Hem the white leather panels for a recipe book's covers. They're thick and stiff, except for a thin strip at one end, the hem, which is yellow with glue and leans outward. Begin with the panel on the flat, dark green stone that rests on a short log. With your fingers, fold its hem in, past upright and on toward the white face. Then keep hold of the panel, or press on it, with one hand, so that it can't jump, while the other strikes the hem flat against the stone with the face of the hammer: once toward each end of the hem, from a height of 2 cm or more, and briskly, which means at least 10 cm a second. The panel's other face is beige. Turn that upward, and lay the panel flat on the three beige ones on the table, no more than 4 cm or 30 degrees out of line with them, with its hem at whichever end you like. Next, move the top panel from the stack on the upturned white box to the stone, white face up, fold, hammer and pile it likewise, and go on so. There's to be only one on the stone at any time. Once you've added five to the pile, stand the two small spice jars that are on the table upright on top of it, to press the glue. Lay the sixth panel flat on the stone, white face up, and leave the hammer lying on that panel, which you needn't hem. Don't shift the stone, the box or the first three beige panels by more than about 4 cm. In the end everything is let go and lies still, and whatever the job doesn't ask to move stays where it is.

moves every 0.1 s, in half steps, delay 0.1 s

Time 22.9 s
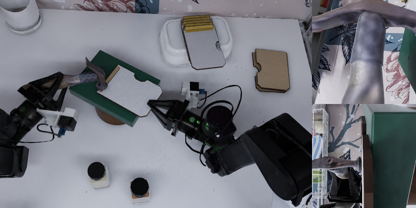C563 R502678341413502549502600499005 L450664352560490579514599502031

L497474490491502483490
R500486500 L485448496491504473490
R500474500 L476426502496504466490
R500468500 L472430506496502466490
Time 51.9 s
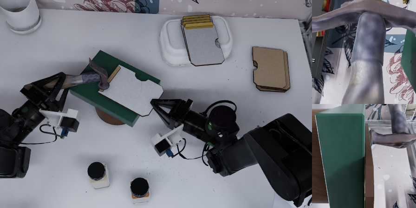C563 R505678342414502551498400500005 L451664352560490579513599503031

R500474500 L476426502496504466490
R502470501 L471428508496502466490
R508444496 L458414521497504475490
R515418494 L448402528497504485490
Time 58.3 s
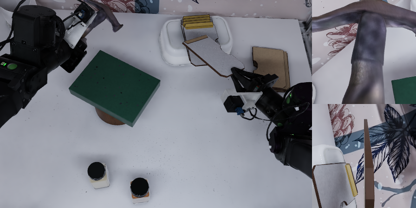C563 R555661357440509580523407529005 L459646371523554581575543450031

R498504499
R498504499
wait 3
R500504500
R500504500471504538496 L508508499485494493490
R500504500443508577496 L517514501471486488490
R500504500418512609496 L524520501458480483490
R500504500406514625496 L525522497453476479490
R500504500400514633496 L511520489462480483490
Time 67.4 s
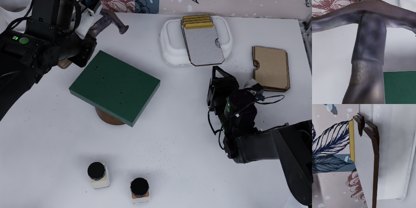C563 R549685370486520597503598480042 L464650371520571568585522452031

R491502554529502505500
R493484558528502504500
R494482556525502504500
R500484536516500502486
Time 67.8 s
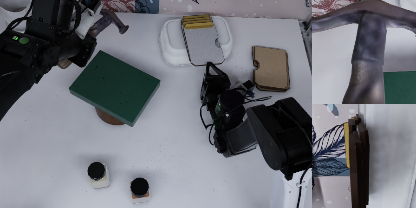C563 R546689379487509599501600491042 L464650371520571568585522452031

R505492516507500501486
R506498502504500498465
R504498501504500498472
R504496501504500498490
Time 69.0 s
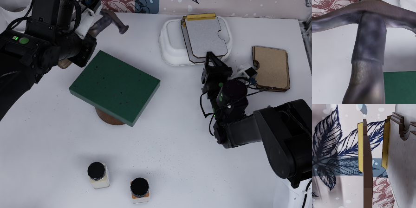C563 R545676381485502599500600498005 L464650371520571568585522452031

R431438436500464500496
R440444444501468498496
R441454442501464498496
R441462439498460499496
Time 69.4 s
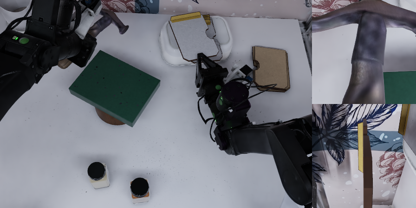C563 R536668373472502596500600498005 L464650371520571568585522452031

R436470433497450498496
R433470430498444499496
R431478429500440500496
R433486430501440498496
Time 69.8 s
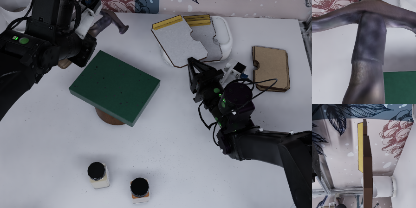C563 R529664366456503590501600497005 L464650371520570568585522452031

R432496427501438498496
R435496424501438498496
R434502421503442500496
R434512419503448500496
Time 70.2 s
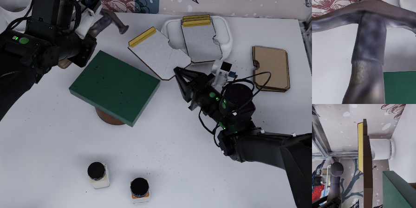C563 R519665359434505575502600496005 L464650371520570568585522452031

R436526420503454500496 L504526498
R436534423504462501496 L508550496
R446544433504470501496 L511576493
R455546440506474502496 L510596490
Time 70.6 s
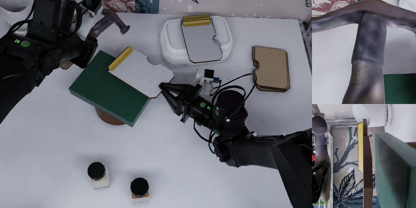C563 R508671348418507557504600494005 L465652371521569569584523451031

R473522459509482505496 L504572495
R488512473511488506496 L503558500
R494518475506490502496 L503548502
R496524476503490502496 L504556501
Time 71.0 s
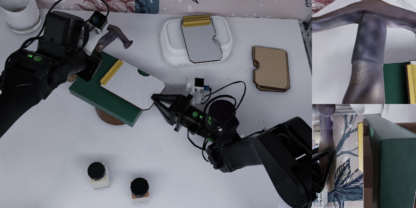C563 R505676344415505553503600496005 L466662369521570568584523450031

R496520476502490501496 L502550497
R496516476500490500496 L501546496
R496514476497492498496 L498542499
R496512476497492498496 L498548496496496499490
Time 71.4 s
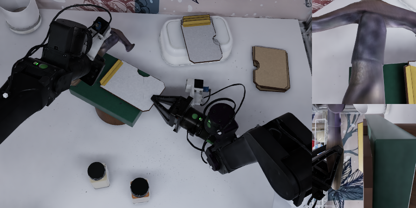C563 R505677344415502553502600499005 L467666369521569569584524450031

R496514476496492499496 L498550493493496499490
R496514476496492499496 L499550494493496499490
R496512479496492499496 L501552493493496499490
R497512485496492499496 L501556493492496501490
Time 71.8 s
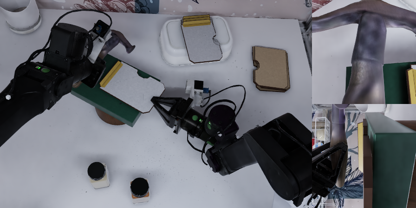C563 R505678343415502552502600500005 L467668369522568570584524451031

R496510489494494498496 L498554493492496501490
R496510492494494498496 L496548495492496501490
R498510493494496498496 L494546495490496503490
R498510493494496498496 L495546494490496503490
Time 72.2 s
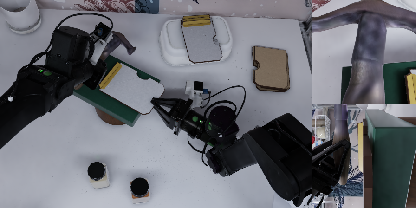C563 R505678342414502552502600500005 L468669369522567570584524451031

R498510493494496498496 L493546492490496503490
R498510493496496499496 L495544494490496503490
R498510493496496499496 L496534495490496503490
R498510493496496499496 L498518499
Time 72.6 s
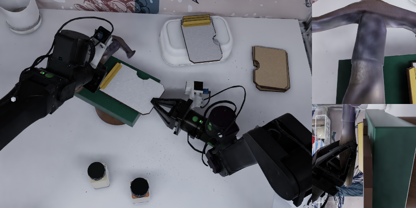C563 R504678342414502552502600500005 L467673368521569569584523451031

R496510495497496498496 L498506499
R496510495
R498510496
R498508496
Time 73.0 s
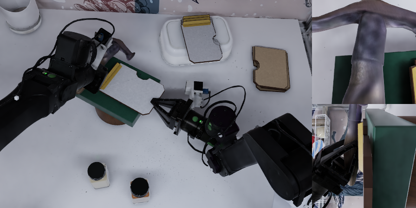C563 R504678342414502551502600500005 L467675368520570568585522452031

R498508496
R498508496
R498508496
R498508496
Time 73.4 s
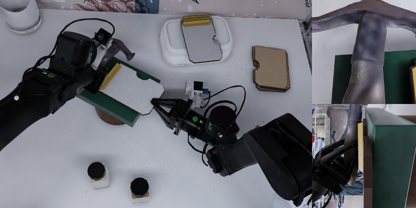C563 R504678342414502551502600500005 L467675368520571568585522452031

R498508496
R498506496
R498506496 L502496501
R498506496 L502496501
R500506497 L502496501
R500506497 L502496501
R498506499 L502496501
R498506499 L500496503
R498504499 L500496503
R498504499 L500496503
R498504499 L500496503
R498504499 L515496497503504500490
R498504499 L531496489503508500490
R498504499 L542496485501512498490
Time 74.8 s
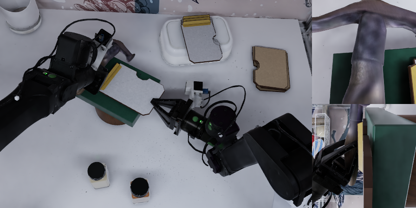C563 R504678342414502551502600500005 L468675367520571567584523451031

R498504499 L545496481501512498490
R498504499 L545498481500514497490
R498504499 L554500476500516497490
R498504499 L560502471498518496490
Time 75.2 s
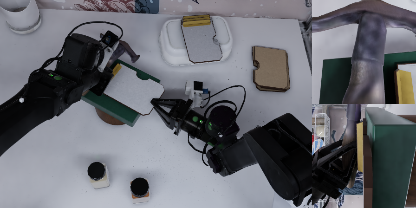C563 R504678342414502551502600500005 L472674366520570568583525450031

R498504499 L555504472498518496490
R498504499 L536484480498514496490
R498504499 L517466488498508496490
R498504499 L504440495
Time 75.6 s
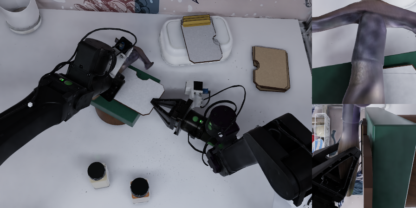C563 R504678342414502551502600500005 L480674363526571566579524443031

R498504499 L501420498
L488432499516508502490
R498504499 L475454496528512509490
L466476494539518515490
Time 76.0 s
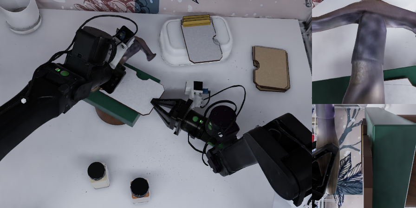C563 R504678342414502551502600500005 L480665364528569567578525443031

L466486502547520518490
L463480515555520517490
R498504499 L463466522561520516490
L466450524566522513490
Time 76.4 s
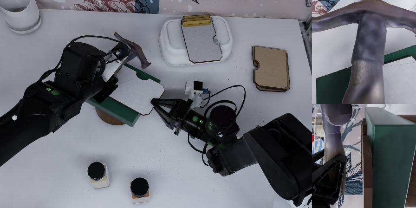C563 R504678342414502550502600500005 L476668361529561574569541440031

L470440522567524511490
R498504499 L474436520569524513490
L478436516569526513490
L481436511569528513490
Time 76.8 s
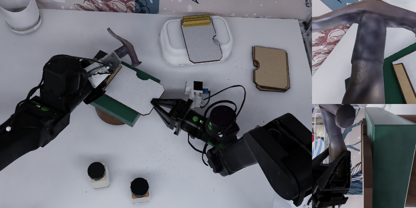C563 R504678342414502550502600500005 L469667364531544584559560447031

L481436508569528513490
L482436504569528513490
L483440502569528513490
L486450499566528516490
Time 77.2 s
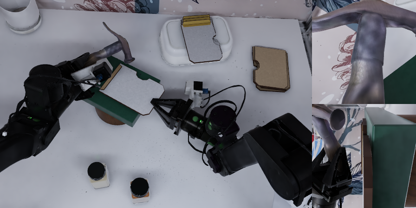C563 R504678342414502550502600500005 L465662366538523590549577459031

L484460495563528516490
L493466489549524512490
L494464485547522511490
L495466484544522511490
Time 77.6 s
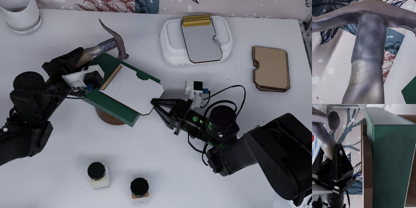C563 R504678342414502550502600500005 L462659367545505589540588474031

L492476484541520512490
L488486483539518512490
L487488480539518512490
L486486479539518512490
